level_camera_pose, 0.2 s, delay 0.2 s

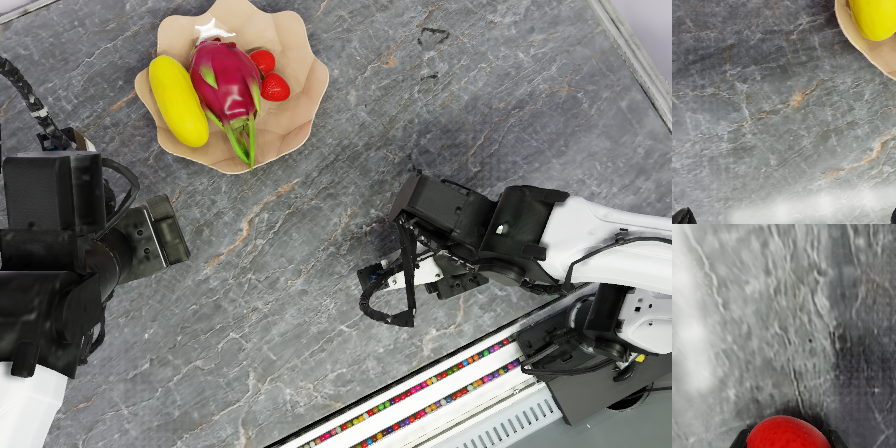R 122 730 91, -22 98 -1, -34 -7 94, 35. L -222 586 101, -11 92 37, 96 0 30, 93. Camera 747, 1 98 19, 100 -1 0
R530682273478598499466493594035 L445646275489592537596500530093

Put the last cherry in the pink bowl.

R530666274478598500480495598000 L445646275489592537596500529093
